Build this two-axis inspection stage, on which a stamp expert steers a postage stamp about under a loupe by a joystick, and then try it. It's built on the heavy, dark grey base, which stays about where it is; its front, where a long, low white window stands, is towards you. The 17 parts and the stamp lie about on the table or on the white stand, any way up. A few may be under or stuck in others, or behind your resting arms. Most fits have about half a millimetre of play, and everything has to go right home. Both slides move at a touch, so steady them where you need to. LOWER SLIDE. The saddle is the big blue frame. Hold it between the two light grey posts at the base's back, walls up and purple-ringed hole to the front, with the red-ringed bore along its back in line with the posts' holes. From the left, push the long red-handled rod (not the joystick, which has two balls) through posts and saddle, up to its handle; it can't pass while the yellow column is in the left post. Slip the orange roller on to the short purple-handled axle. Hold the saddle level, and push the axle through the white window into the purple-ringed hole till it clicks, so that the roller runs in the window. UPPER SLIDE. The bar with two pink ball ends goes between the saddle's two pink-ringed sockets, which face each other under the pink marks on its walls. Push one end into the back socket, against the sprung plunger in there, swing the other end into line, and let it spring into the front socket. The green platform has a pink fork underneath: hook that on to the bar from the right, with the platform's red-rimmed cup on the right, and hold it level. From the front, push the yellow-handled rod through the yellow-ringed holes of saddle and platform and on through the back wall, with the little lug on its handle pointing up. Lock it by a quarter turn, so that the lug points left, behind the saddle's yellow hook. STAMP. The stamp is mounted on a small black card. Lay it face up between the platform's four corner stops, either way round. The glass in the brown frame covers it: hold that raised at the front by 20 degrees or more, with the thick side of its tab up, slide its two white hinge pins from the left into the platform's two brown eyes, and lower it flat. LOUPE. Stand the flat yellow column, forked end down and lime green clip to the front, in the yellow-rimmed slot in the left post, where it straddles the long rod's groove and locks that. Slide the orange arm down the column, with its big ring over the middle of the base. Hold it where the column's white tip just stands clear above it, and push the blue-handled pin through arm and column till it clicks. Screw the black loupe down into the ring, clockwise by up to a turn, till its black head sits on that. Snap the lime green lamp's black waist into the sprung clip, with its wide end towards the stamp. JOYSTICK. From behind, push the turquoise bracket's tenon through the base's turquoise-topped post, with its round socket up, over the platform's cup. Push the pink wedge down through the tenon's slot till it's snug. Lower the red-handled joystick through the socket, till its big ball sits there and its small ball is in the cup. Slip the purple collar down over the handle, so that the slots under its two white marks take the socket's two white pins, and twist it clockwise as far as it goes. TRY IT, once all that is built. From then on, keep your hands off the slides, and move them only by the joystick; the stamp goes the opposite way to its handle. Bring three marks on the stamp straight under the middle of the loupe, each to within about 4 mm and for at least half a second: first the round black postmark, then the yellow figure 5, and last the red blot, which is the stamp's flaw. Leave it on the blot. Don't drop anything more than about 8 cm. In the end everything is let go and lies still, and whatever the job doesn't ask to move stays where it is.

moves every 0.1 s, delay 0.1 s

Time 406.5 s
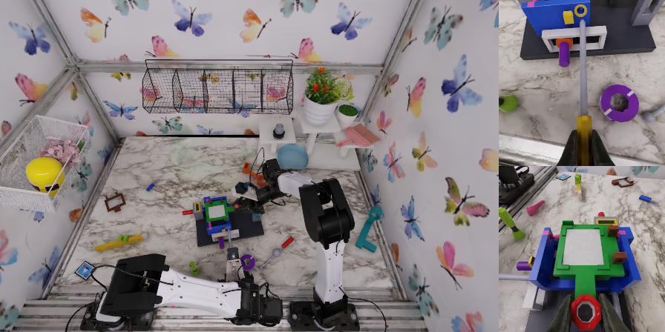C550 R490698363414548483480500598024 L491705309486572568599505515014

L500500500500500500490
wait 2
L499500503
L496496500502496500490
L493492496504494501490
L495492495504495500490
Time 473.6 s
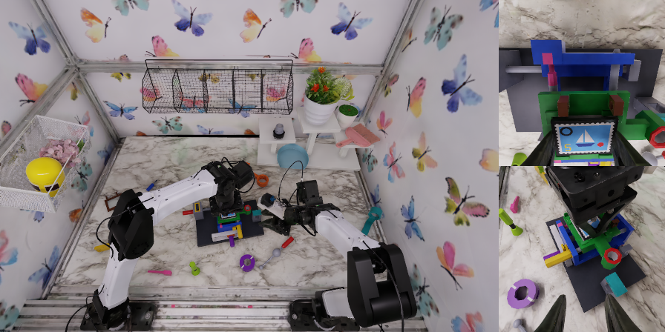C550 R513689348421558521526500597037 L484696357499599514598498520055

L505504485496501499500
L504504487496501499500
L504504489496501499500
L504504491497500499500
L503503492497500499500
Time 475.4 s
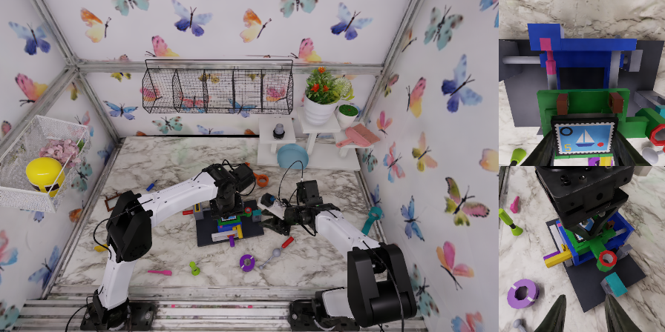C550 R513689348421558521526500597037 L485696355500599513598498520055

L501511502492500498500
L500512501493500500500
L497515501494500502500
L495514501495500503500
L495515501496500503500
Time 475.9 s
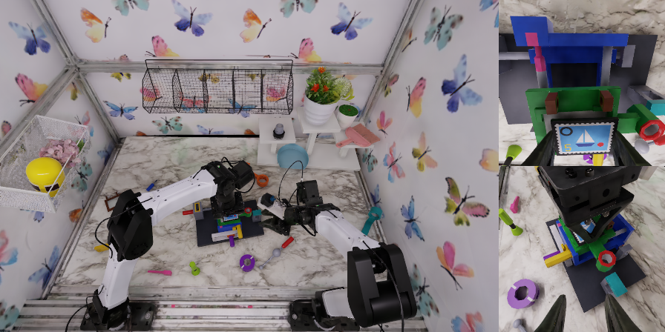C550 R513689348421558521526500597037 L487695355505600509598494520055

L500500500500500500500
hold
hold
L498501502
L498501502
L498501502
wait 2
L500501500500500500516
L500501500500500500516
L499501499500500500511
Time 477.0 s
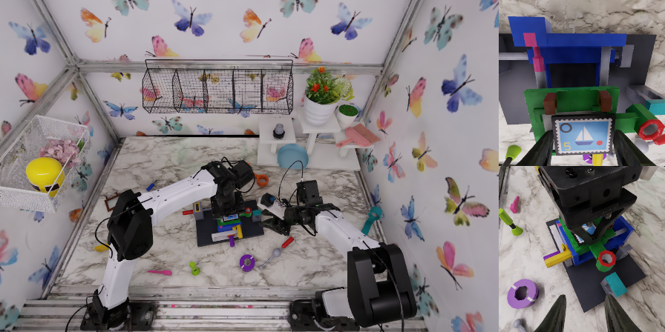C550 R513689348421558521526500597037 L487695355505599509598493520065

L498501499
L498501499
L498500499
hold
hold
hold
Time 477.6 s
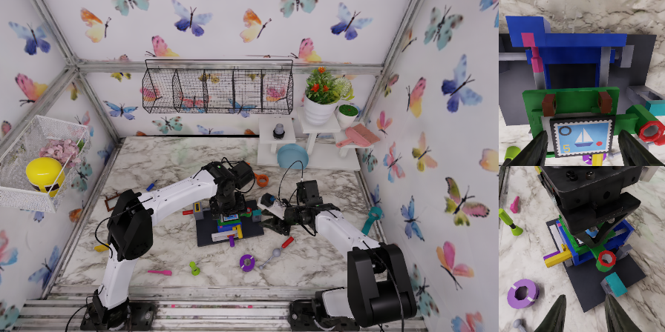C550 R513689348421558521526500597037 L487696355505599509598493520071

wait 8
L495491496498500502500
L490484491496500504500
L495478496499500502500
L502476503502500498500
L503482504502500498500
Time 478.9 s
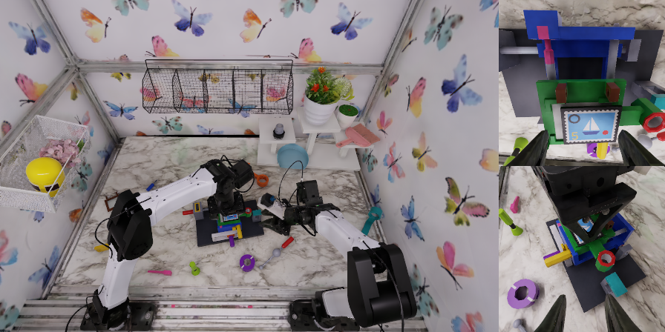C550 R513689348421558521526500597037 L485693353503600506598496520071

L503489504
L502493503
L502496503
L502496503
L502497503
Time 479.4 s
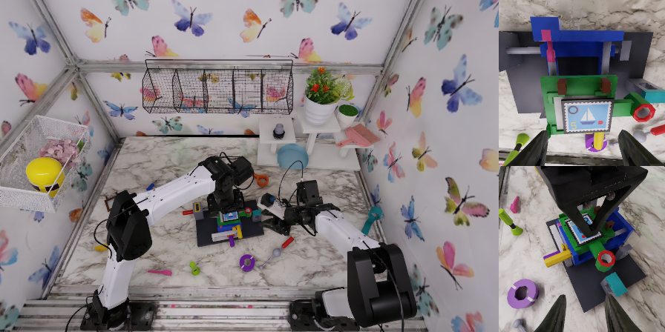C550 R513689348421558521526500597037 L486690354504600507598495520071

L502498503
L501500502
hold
hold
hold
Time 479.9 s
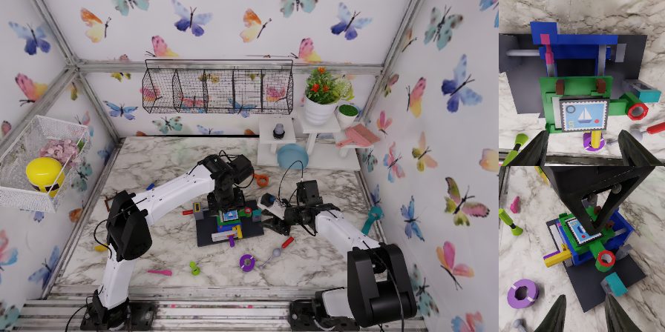C550 R513689348421558521526500597037 L486689354505600508598494520071

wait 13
L501506501
L501511501498500501500
L501514501497500502500
L501517501496500502500
L502515500496501501500
L503510500497501500500
L503509500497501500500
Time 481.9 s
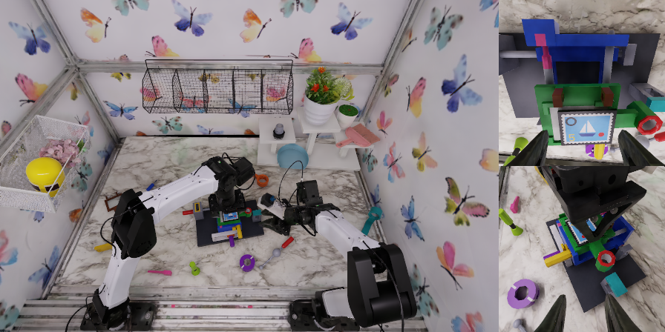C550 R513689348421558521526500597037 L486693355502600505598497520071

L504509500
L503508500
L502506500
L502504500
L502503500
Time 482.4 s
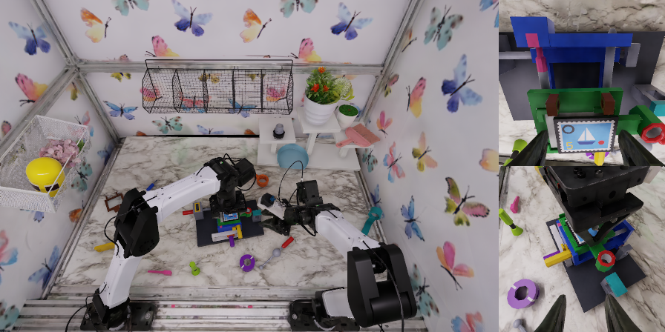C550 R513689348421558521526500597037 L486695355502600504598498519071

L502503499
L502503499
L502503499
L501502499
hold
hold
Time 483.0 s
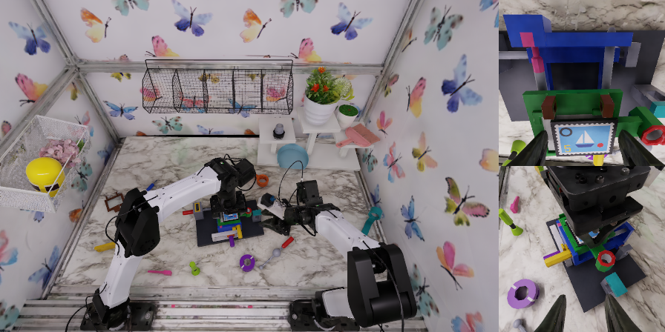C550 R513689348421558521526500597037 L487696355502600503598497519071

hold
hold
hold
L500499500
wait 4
L500499500499500501495
L500499500499500501495
L499500499499500501494
L498501498499500501494
L498501498499500501494
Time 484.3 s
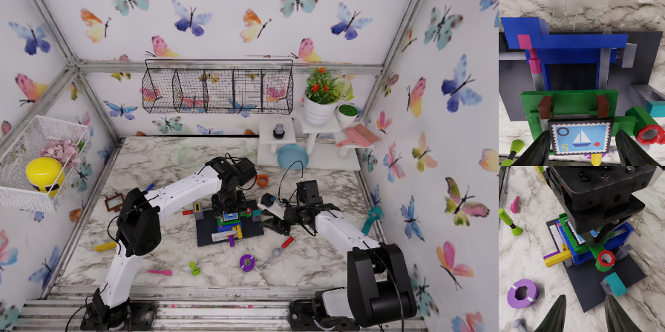C550 R513689348421558521526500597037 L487695355502600503598497519064

L498501498500500500494
L499501499500500500494
L499501499500500500494
L500499500500500500494
L500499500500500500494
